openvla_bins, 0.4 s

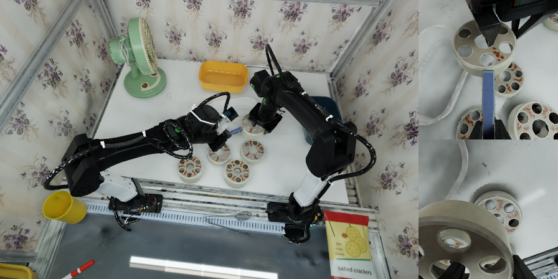R 196 -43 872, -2 48 88, 78 56 -29, 42. L 65 -18 817, 66 -2 75, 50 76 -42, 10. Camera 894, 0 -49 -87

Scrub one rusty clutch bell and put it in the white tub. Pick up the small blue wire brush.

127 128 128 128 127 127 0 128 129 128 128 128 128 0
